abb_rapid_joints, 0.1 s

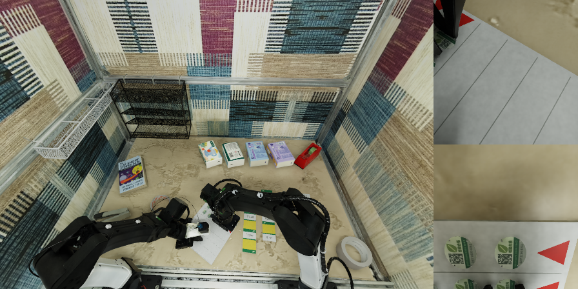R joints 54 113 77 -53 1 87, 215 -17 16, 0 0 -100, -55 -83 0, 17. L joints -35 78 24 -9 32 47, 158 83 16, 0 -65 -76, -100 0 0, 0. Camera -102 -1 834, 69 3 -72, 3 -100 -1
T_ROB_R: MoveAbsJ [54.0,113.1,77.0,-53.4,0.7,87.0], vmax, fine, tool0;
T_ROB_R: g_MoveTo 16.8;
T_ROB_L: MoveAbsJ [-35.3,78.0,24.4,-9.1,31.7,47.3], vmax, fine, tool0;
T_ROB_L: g_MoveTo 0.0;

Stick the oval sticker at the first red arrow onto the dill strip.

T_ROB_R: MoveAbsJ [54.0,113.0,78.2,-55.1,0.7,87.0], vmax, fine, tool0;
T_ROB_R: g_MoveTo 6.8;
T_ROB_L: MoveAbsJ [-35.1,78.7,24.1,-9.8,30.7,46.8], vmax, fine, tool0;
